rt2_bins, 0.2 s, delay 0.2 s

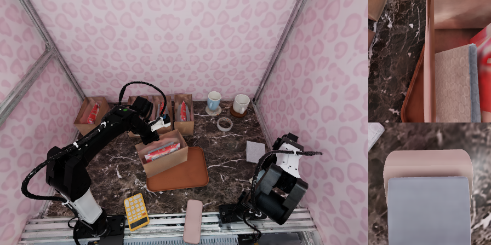R 142 -447 88, 2 -5 -100, -90 -43 1, 32. L 314 51 183, 10 -41 -90, -94 -35 5, 4. Camera -137 -26 881, 61 -7 -79, -10 -100 1

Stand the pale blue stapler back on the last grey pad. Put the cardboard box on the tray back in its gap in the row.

0 128 128 128 128 128 128 184 127 171 128 128 129 165 246
